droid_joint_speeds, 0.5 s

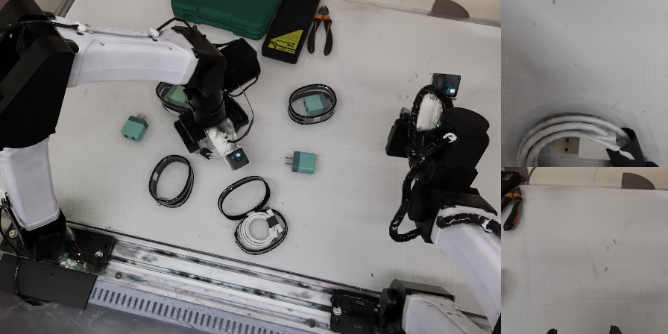R joints 3 65 20 19 0 -1, 340 -280 126, 91 6 -42, 7 -100 0, 28. L joints -40 113 75 -53 0 96, 273 77 19, 1 0 -100, -70 72 -1, 82. Camera -85 -81 698, 42 10 -90, 22 -98 0

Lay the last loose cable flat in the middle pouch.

[0.00, 0.00, 0.00, 0.00, 0.00, 0.00, 0.70, 0.00, 0.00, 0.00, 0.00, 0.00, 0.00, 0.12]
